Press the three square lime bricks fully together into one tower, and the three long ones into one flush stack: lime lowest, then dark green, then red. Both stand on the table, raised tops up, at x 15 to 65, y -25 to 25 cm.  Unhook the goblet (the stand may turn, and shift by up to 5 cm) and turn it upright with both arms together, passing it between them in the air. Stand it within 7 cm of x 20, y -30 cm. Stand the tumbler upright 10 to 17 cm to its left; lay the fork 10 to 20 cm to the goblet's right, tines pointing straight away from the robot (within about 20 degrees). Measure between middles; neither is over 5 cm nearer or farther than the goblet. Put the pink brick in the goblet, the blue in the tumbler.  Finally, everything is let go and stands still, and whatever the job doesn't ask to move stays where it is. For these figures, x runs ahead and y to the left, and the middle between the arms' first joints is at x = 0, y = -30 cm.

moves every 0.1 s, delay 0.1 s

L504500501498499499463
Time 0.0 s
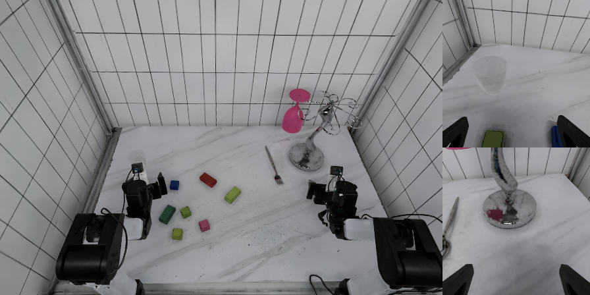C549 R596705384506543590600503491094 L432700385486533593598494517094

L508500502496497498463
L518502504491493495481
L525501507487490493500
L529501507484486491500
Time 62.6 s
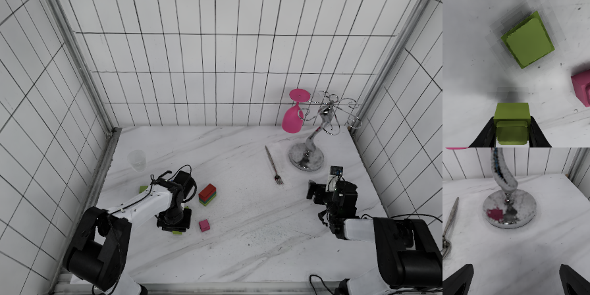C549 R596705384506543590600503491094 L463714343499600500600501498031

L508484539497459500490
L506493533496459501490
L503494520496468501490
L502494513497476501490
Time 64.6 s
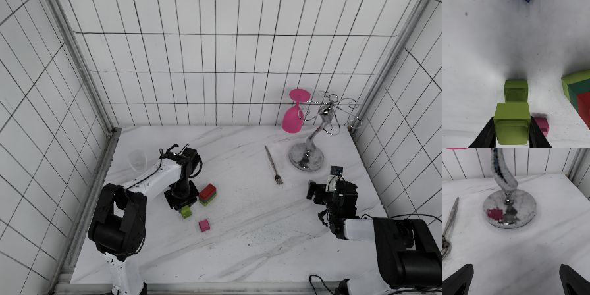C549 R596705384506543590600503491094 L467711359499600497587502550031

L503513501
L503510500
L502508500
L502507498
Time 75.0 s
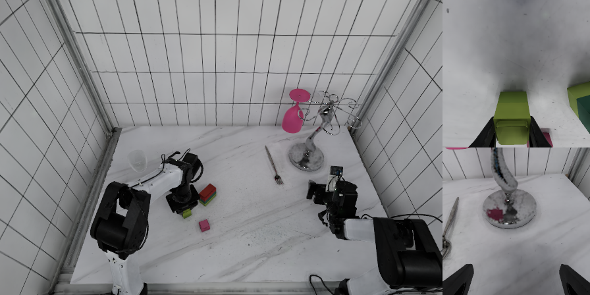C549 R596705384506543590600503491094 L468717359500600499587501550031

L494522484490500504490
L493525482489500504490
L492528480488500505490
L491531477487500505490
L491534475486500506490
L490537472484500506490
L500500500500500500490
L500500500
L500503498
L500503498
L499496498
L499489498
L495477501499501500490
L490465503499503500490
L471464516500509500490
L451468526500514500490
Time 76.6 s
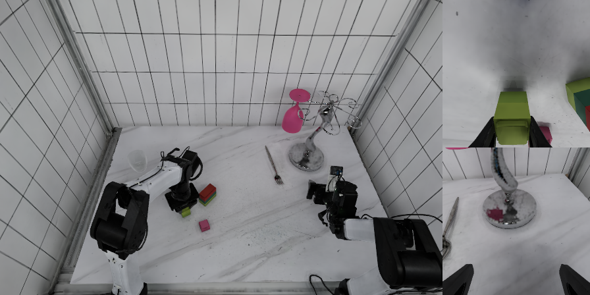C549 R596705384506543590600503491094 L466712361499600498588501548031

L434476531500520500490
L430483532499524501490
L434491530497528501490
L437493529496529501490
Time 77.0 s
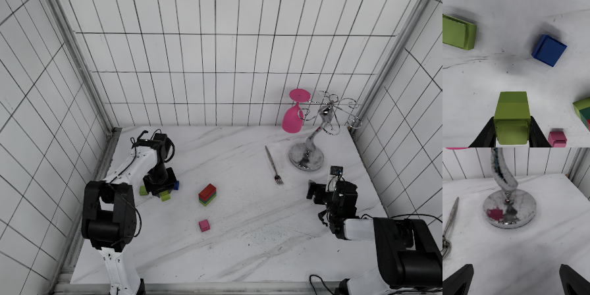C549 R596705384506543590600503491094 L443705373500600500593500537031

L447492525497527501490
L454492521498524501490
L469493512498520501490
L479495507498516500490
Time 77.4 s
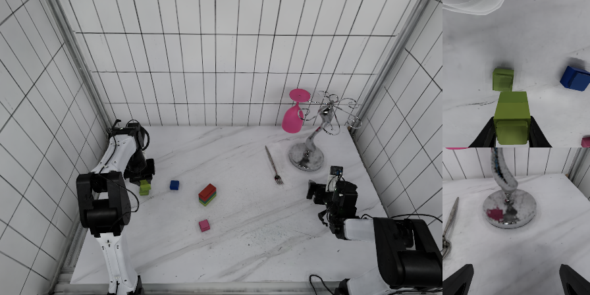C549 R596705384506543590600503491094 L428704381500600500598500520031

L489497502497511500490
L495497501498507500490
L497498501499504500490
L498498501
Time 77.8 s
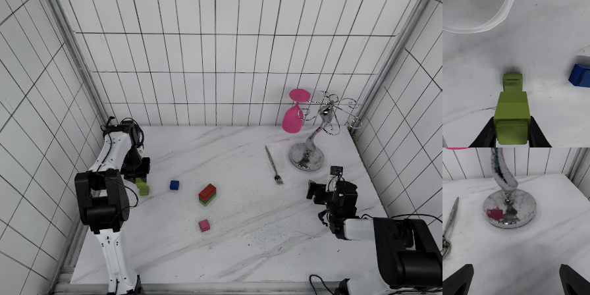C549 R596705384506543590600503491094 L425704382500600498600500510031

L498498501
L498497501
L498498502
L498498502
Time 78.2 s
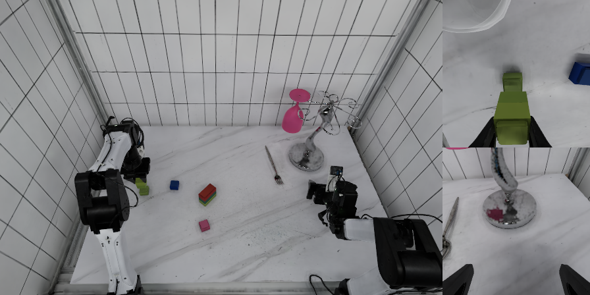C549 R596705384506543590600503491094 L425703382500600498600500508031

hold
hold
hold
hold
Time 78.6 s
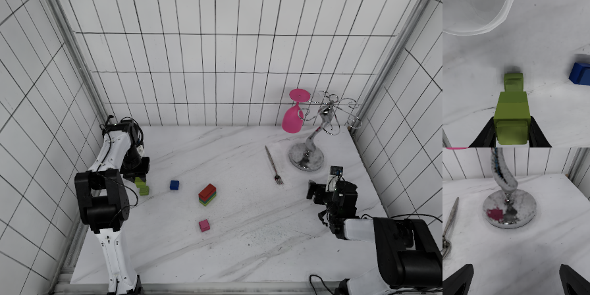C549 R596705384506543590600503491094 L425703382500600498600500508031

L499503499
L498505498501499501490
L498512497
L499519497
L499516500
L499511503503499501490
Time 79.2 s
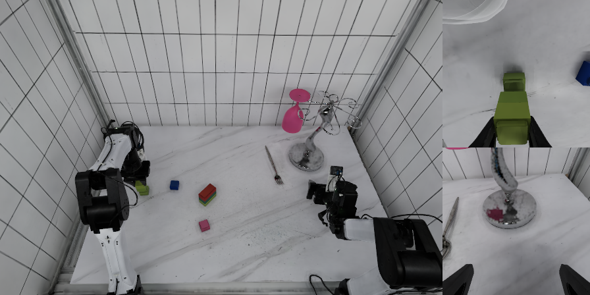C549 R596705384506543590600503491094 L424708380500600495600500508031

L499506504503499501490
L499506503
L499505501
L500506500
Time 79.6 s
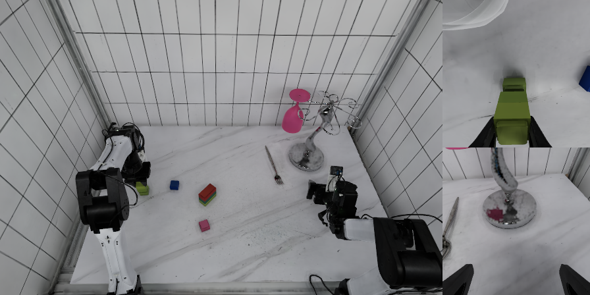C549 R596705384506543590600503491094 L424709382500600498600500508031

L500505499
L500505499
L500504499
L500504499
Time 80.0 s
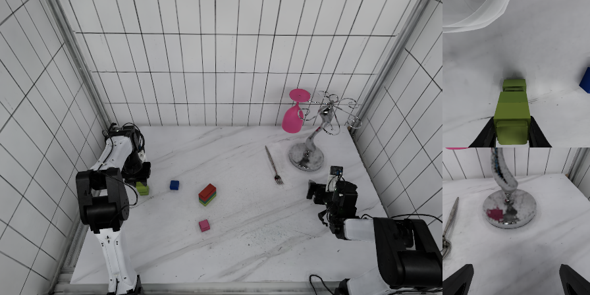C549 R596705384506543590600503491094 L424710382500600498600500508031

L500502499
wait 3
L501500501
L501500503
L501500502
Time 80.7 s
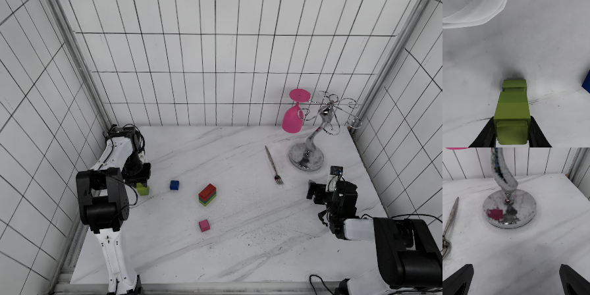C549 R596705384506543590600503491094 L424711381500600498600501509031

L501501502
L501501502
L501501502
L501501501
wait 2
L501499501
L500498501501500500490
L500498503
L500498504
L501498504
L501498504
L500498504
L500498504
L500498504
L500498504
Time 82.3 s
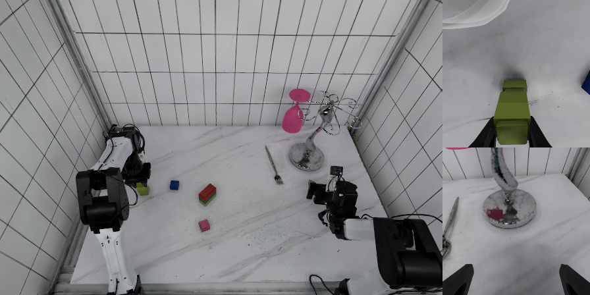C549 R596705384506543590600503491094 L424711382499600498600501510031

L500498503
hold
hold
L500500498
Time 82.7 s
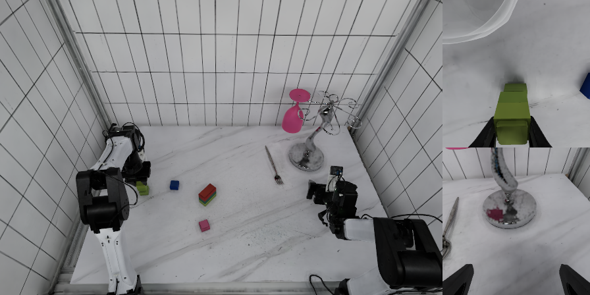C549 R596705384506543590600503491094 L424710383499600500600501510031

L501500497
L501500497
L501500498
L500500498
L500500498
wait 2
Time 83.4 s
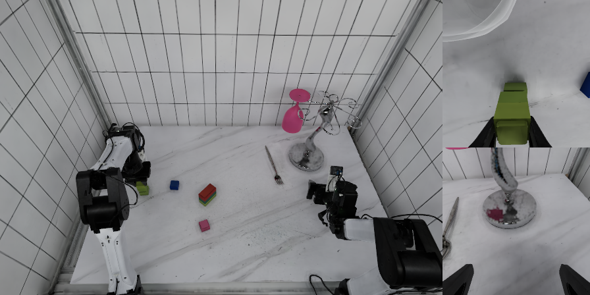C549 R596705384506543590600503491094 L424710383499600499600501510031

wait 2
L501500499
L502500499
L502502499
L501503498
L501503498
L501503498
L501503498
L501503499
L501501499
hold
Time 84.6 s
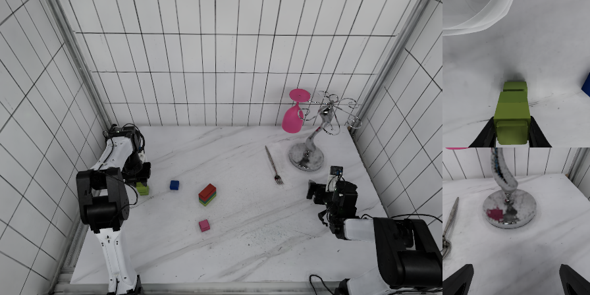C549 R596705384506543590600503491094 L424711382499600498600501510031

hold
hold
hold
hold
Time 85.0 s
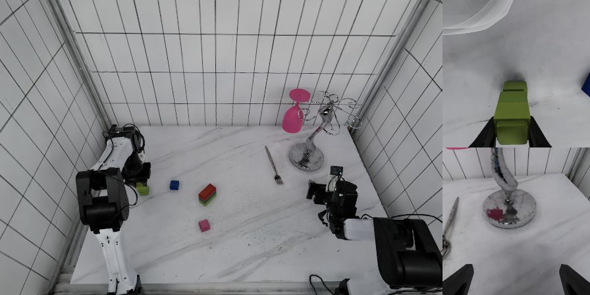C549 R596705384506543590600503491094 L424711382499600499600501510031

hold
hold
L501499500
L502499500
L503500500
L502500500
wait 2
